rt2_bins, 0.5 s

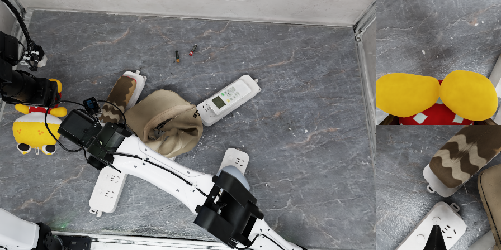R 278 172 85, 35 22 -91, 50 -86 -1, 0. L 376 363 118, 21 -1 -98, -4 -100 0, 71. Camera 60 -44 841, 34 2 -94, 6 -100 0

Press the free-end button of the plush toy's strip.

0 124 129 108 120 133 129 255 128 128 128 128 128 128 94
